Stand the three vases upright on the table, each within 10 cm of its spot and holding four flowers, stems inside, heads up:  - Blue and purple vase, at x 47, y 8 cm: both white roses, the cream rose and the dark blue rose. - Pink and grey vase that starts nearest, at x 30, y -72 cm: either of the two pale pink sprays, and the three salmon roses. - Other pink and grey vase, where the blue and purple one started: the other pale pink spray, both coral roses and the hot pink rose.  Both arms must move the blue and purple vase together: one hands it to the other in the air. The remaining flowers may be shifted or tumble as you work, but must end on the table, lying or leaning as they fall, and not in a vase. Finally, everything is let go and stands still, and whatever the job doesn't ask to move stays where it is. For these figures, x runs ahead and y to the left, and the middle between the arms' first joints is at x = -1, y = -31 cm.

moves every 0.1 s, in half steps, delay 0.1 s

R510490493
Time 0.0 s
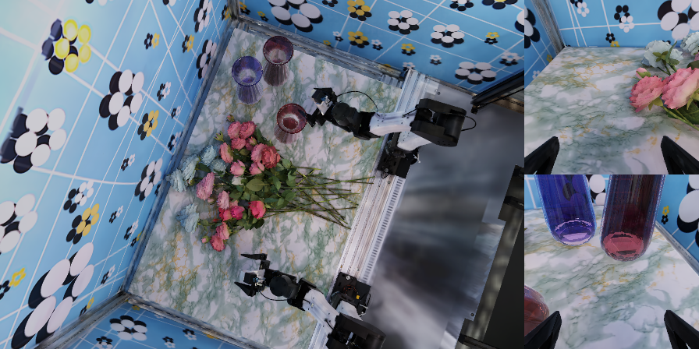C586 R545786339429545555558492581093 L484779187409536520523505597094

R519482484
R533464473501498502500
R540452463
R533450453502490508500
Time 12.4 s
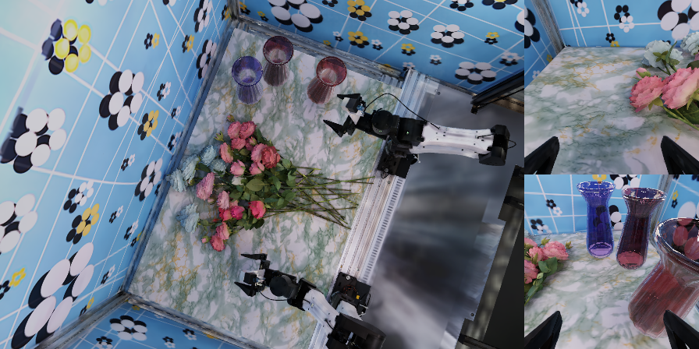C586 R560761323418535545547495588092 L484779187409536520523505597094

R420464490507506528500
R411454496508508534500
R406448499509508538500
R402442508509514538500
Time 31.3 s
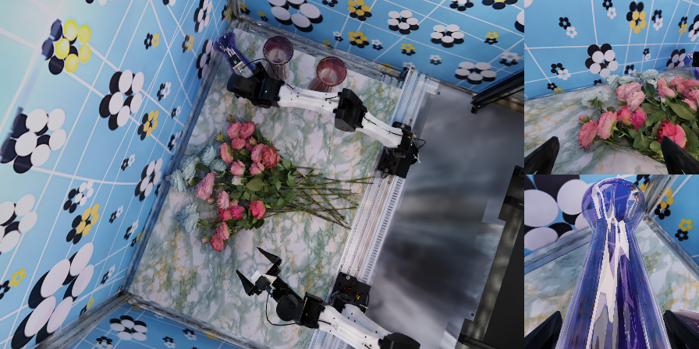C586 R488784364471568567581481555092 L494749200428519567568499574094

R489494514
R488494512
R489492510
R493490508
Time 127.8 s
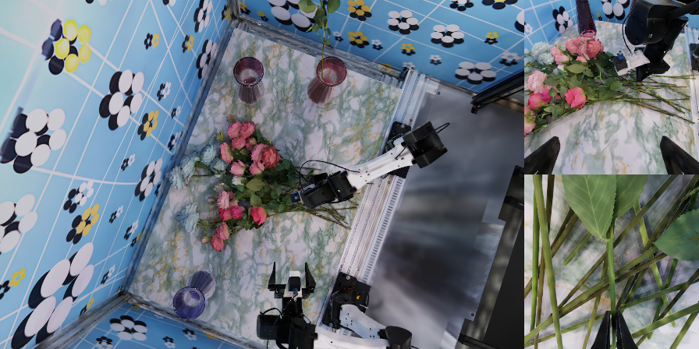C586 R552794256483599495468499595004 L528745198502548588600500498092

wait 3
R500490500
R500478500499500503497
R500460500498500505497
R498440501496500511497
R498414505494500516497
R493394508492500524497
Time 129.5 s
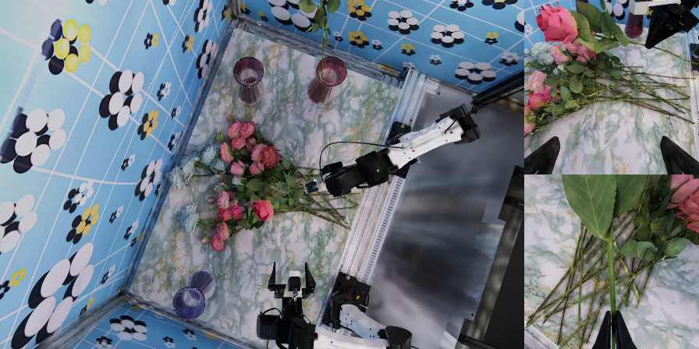C586 R552763261455588485469501595003 L528745198502548588600500498092

R483366535492498544497
R485380529492498539497
R488414517496498529497
R493440508496498520497
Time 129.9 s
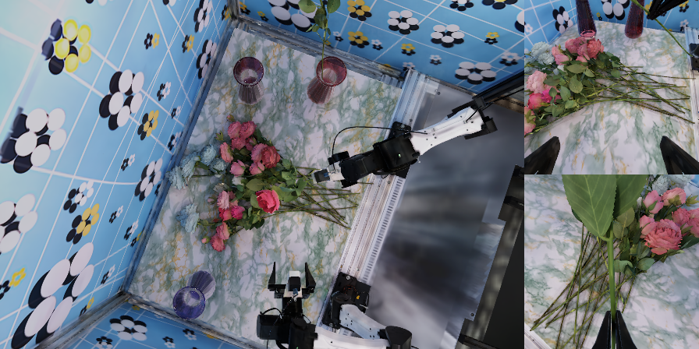C586 R550748266441578482470500595003 L528745198502548588600500498092

R492454502498498514497
R492456502498498514497
R492456502498498514497
R492456502496498515497
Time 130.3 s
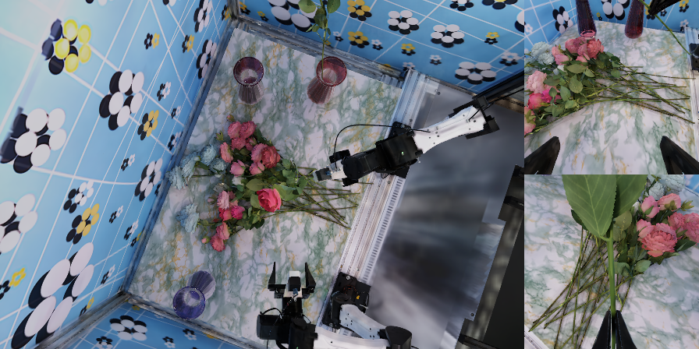C586 R550746267439577482470499595003 L528745198502548588600500498092

R494460501497498512497
R496472500498500510497
R496484497498500505497
R497496499
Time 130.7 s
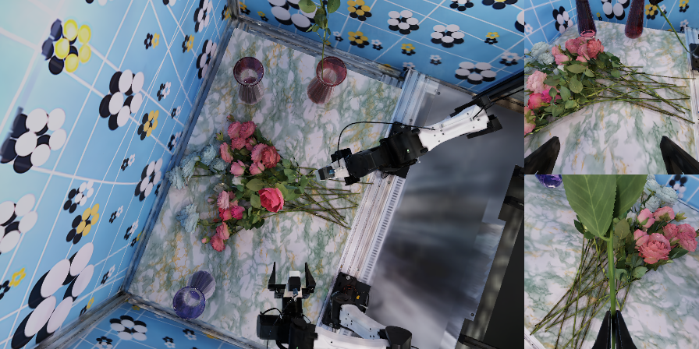C586 R549741267436574481469498595003 L528745198502548588600500498092

hold
hold
R490482512500504509497
R481464525503510514497
R468436549503518525497
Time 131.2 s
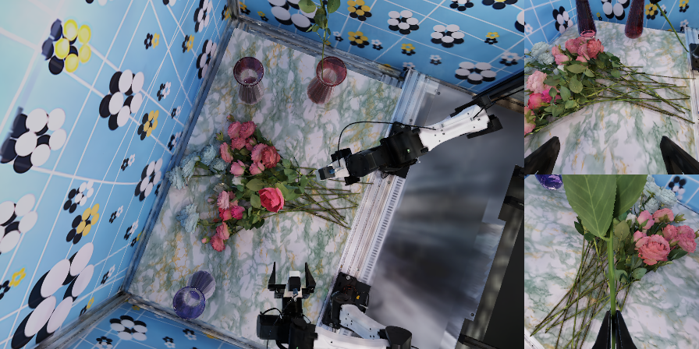C586 R549740267435573481470498595003 L528745198502548588600500498092

R458414565506526535497
R453400576508530540497
R451398577509532542497
R447396579509532542497
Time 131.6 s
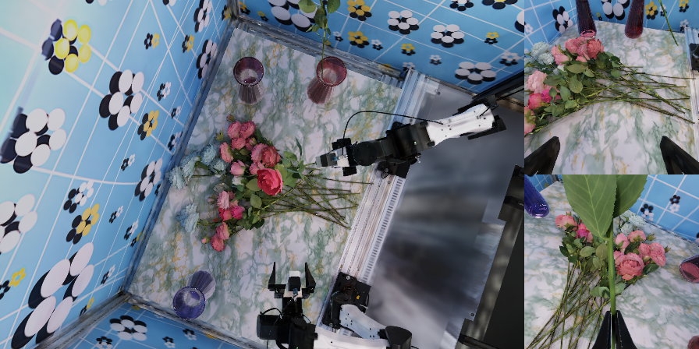C586 R543728276422562490482493598003 L528745198502548588600500498092

R448398581509532542497
R448398581509532542497
R445398580509532542497
R443400579508532540497
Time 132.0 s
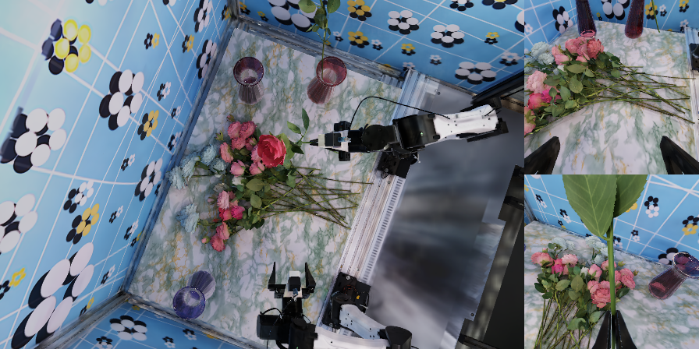C586 R536712289410544505499487599003 L528745198502548588600500498092

R443400579508534540497
R443400579508534540497
R445398578509534542497
R445396580509534542497
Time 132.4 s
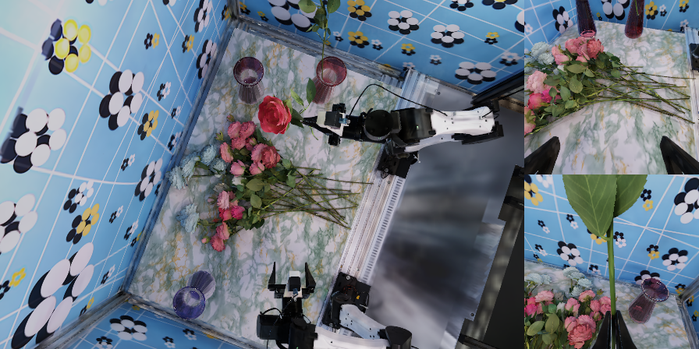C586 R528697301406525521518485597003 L528745198502548588600500498092

R448396581509534542497
R451396582508534543497
R451398582508532543497
R453418581506526535497
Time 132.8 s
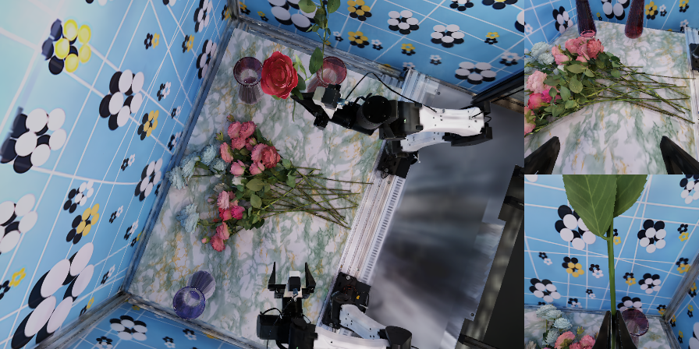C586 R521683311407507535534486593003 L528745198502548588600500498092

R452436579504522527497
R459458567502516519497
R455480564503508510497
R450496567503504505497
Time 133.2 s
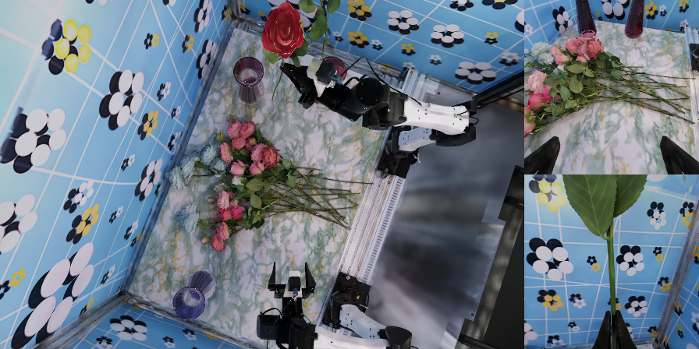C586 R513670325413491548548491587003 L528745198502548588600500498092

R448504567
R441512566
R440518560499494498497
R446518553499494498497
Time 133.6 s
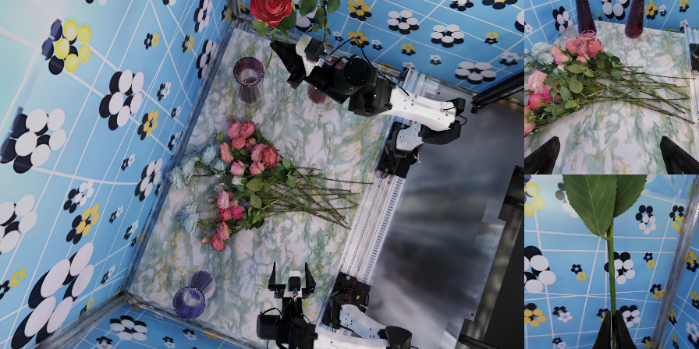C586 R507669337415488551552491585003 L528745198502548588600500498092

R450526544496494497497
R457532534496492497497
R461534530496494497497
R465532528495494498497
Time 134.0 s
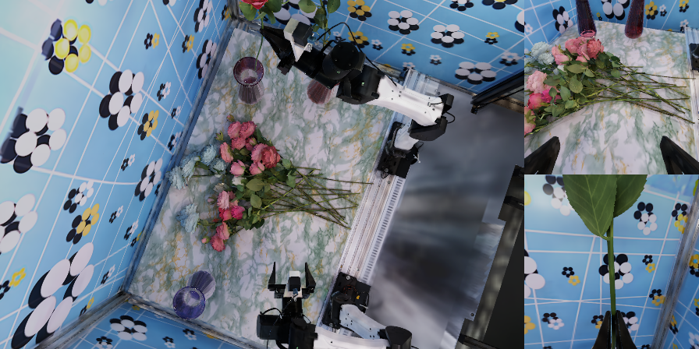C586 R503669345414488550552490585003 L528745198502548588600500498092

R468526522496496500497
R473522518496496500497
R476522514
R477522516
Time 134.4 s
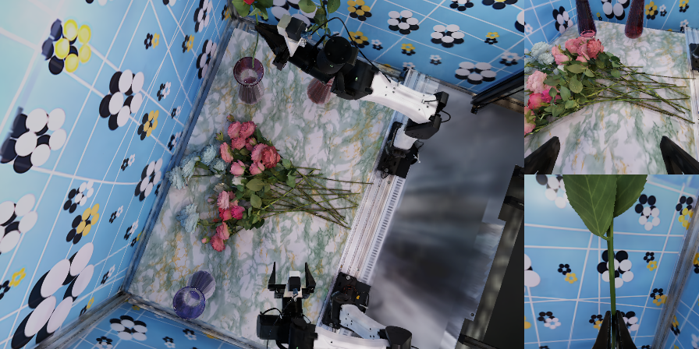C586 R500672348414489549550489586003 L528745198502548588600500498092

R476524519
R475526521
R477524518
R479522512
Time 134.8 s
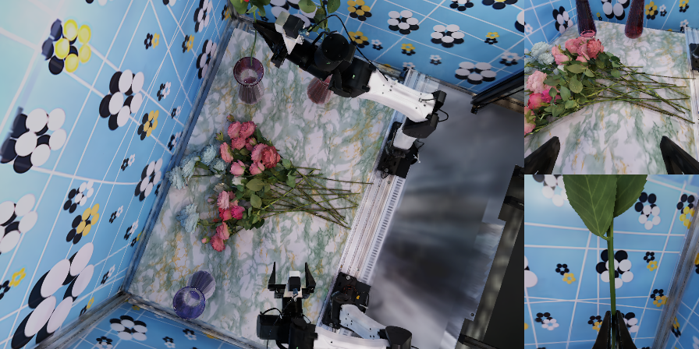C586 R499673350414489549550489586003 L528745198502548588600500498092

R483518506
R483516506
R483516506
R483518506
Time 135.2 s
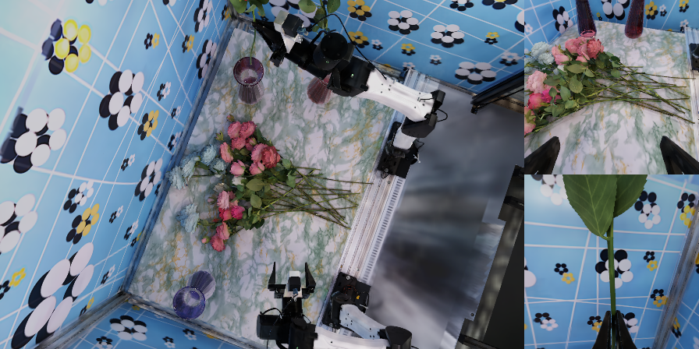C586 R498674351414489549550489586003 L528745198502548588600500498092

R486518507
R491514504
R497506504
hold
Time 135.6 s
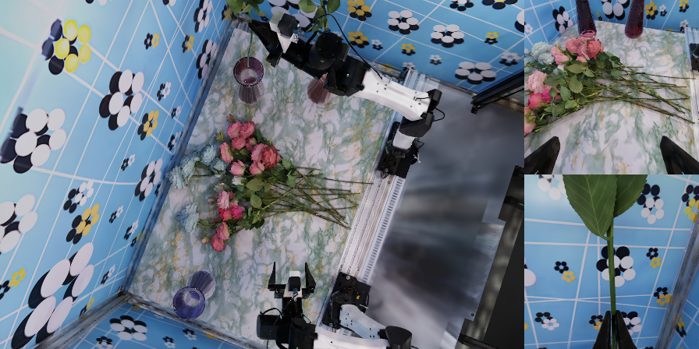C586 R496676351413490549549491586003 L528745198502548588600500498092

hold
hold
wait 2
R502514499
R503526501
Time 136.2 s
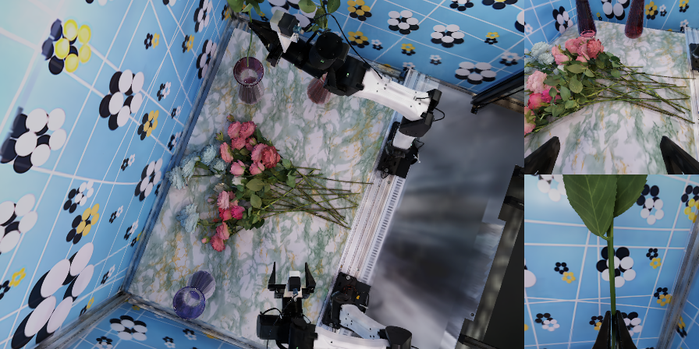C586 R496676352413489549549491586003 L528745198502548588600500498092

R503552505497500499497
R507562505496500497497
R512554507496500502497
R512542507496498506497
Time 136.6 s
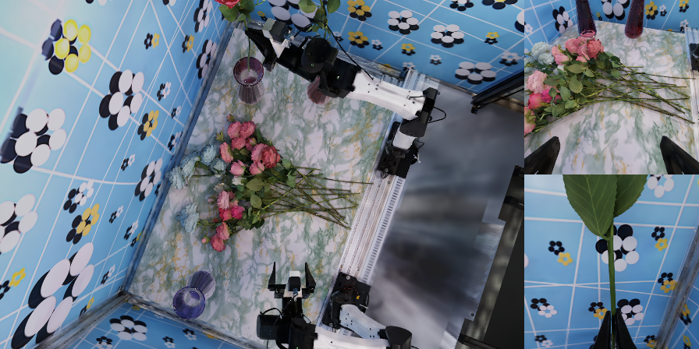C586 R493690354413496549549490587003 L528745198502548588600500498092

R516508501498498510497
R513510500497498508497
R511518499497498508497
R511518499498498505497
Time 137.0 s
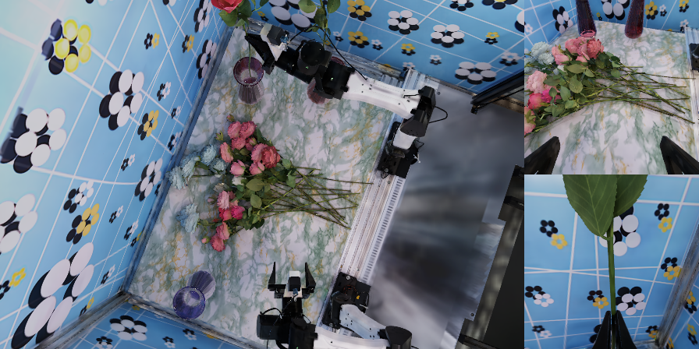C586 R493700355413499549549493587003 L528745198502548588600500498092

R505534502495500503497
R503540501492500502497
R500538500492498502497
R496558502490498498497
